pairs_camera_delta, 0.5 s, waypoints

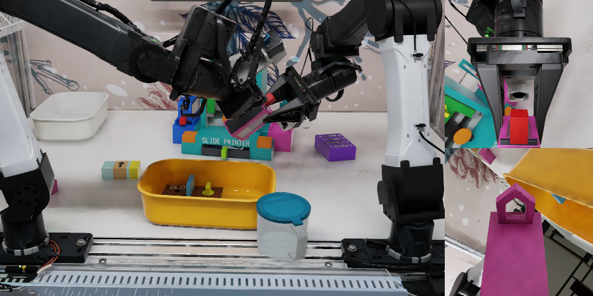R 83 -72 1001, -88 44 -17, 46 79 -41, 34. L 58 -100 914, 61 5 79, 46 79 -40, 39. Camera 467, 0 -93 -37

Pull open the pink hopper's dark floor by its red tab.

R: position x=+0 y=+0 z=+0 grip=-12 | L: position x=+30 y=-6 z=+36 rotation rx=+0.1 ry=+1.2 rz=-0.4 grip=-1
